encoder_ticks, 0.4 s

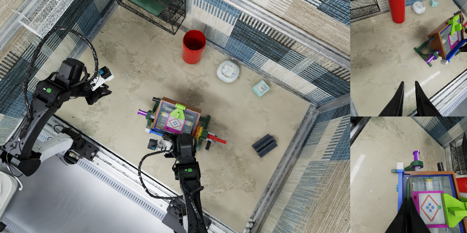R joints 38 75 47 -19 -23 -64, 240 -37 152, 25 70 -66, 86 16 49, 7. L joints 3 64 69 -64 24 24, 263 249 242, 47 -38 -80, -49 -86 12, 21. Camera 163 -126 1189, 16 9 -98, 53 -85 0
2476,2896,2585,1833,1781,1315,7,2079,2775,2828,1316,2323,2319,21

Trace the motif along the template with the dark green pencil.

2479,2903,2591,1851,1753,1305,0,2079,2775,2828,1316,2323,2319,21
